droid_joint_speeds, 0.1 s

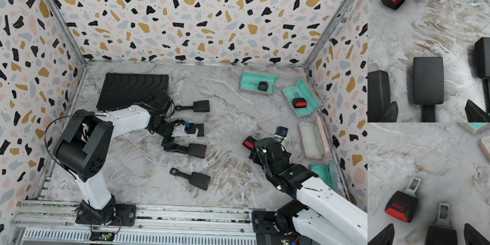R joints 31 52 21 -21 33 37, 243 -266 81, 72 -20 -66, -29 -96 -3, 75. L joints -28 104 60 -31 46 67, 258 35 65, -16 -72 -67, -98 19 3, 74. Camera -94 32 823, 51 2 -86, 5 -100 0

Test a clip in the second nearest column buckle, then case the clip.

[0.27, 0.01, -0.02, -0.20, 0.16, 0.36, 0.16, 0.00, 0.00, 0.00, 0.00, 0.00, 0.00, 0.17]
